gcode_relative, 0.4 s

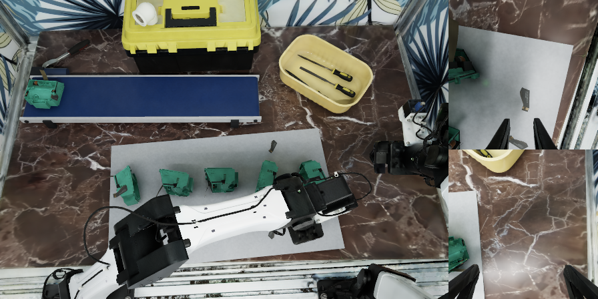R 283 -376 148, 43 -1 -90, -1 -100 1, 92. L 156 -180 59, 4 -28 -96, -97 -24 3, 28. Camera -4 6 871, 39 -1 -92, -2 -100 0

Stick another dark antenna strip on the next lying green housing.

T1 G91 G1 X0.0 Y0.0 Z0.0 A0.0 B0.0 C0.0 S92.4
T2 G91 G1 X-1.3 Y-6.8 Z-8.8 A0.2 B0.1 C-0.4 S28.7
